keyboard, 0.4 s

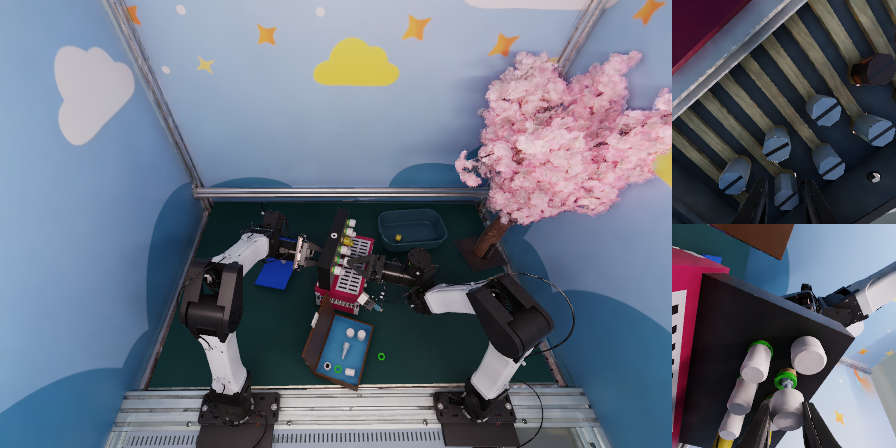R 51 706 455, -96 0 27, -10 -92 -37, 24. L -20 707 476, 98 15 -9, 16 -61 77, 27. Camera 903, 1 76 65, 100 -1 0

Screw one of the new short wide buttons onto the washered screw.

R> x24 L> s1 x3
